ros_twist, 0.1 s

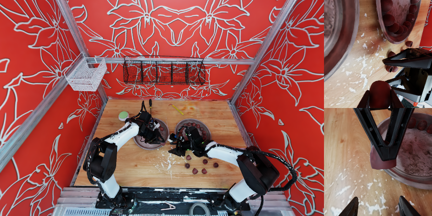R 268 3 84, 15 80 -58, 97 -22 -6, 51. L 290 63 118, -8 -72 -69, -4 -69 72, 28. Camera -92 60 861, 66 0 -75, 1 -100 1

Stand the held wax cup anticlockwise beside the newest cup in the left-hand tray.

right_twist: {linear: {x: -0.074, y: -0.100, z: 0.012}, angular: {x: -0.50, y: 0.04, z: -0.02}}
right_gripper: {position: 0.047}
left_twist: {linear: {x: 0.067, y: 0.122, z: -0.001}, angular: {x: 0.36, y: 0.05, z: 0.28}}
left_gripper: {position: 0.023}
